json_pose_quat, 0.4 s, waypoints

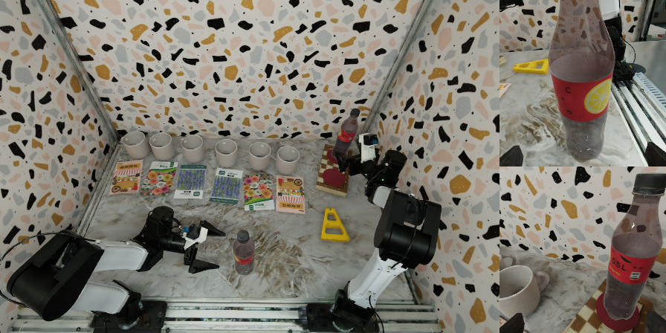R 497 -387 201, 92 34 -19, 34 -94 -2, 94. L 154 59 130, -10 -98 -16, -99 10 1, 94. Camera -138 -24 875, 63 -1 -77, 1 -100 2
{"right": {"position": [0.497, -0.387, 0.201], "rotation": [0.117, -0.760, -0.128, -0.627], "gripper": 0.094}, "left": {"position": [0.154, 0.059, 0.130], "rotation": [0.482, 0.512, -0.565, 0.432], "gripper": 0.094}}

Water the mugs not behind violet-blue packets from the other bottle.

{"right": {"position": [0.498, -0.387, 0.200], "rotation": [0.118, -0.761, -0.126, -0.626], "gripper": 0.095}, "left": {"position": [0.145, -0.016, 0.107], "rotation": [0.495, 0.502, -0.553, 0.444], "gripper": 0.095}}
